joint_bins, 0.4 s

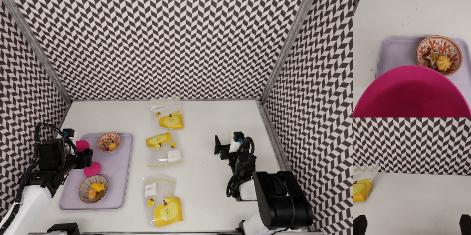R joints 1 89 14 72 -4 0, 378 -285 149, 99 9 -7, 9 -100 -1, 95. L joints 3 54 36 -23 1 0, 301 321 162, 76 4 -65, 5 -100 0, 80. Camera -102 -70 868, 64 1 -77, 0 -100 -1

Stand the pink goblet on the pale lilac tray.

128 128 128 128 128 128 255 128 129 114 145 129 129 202
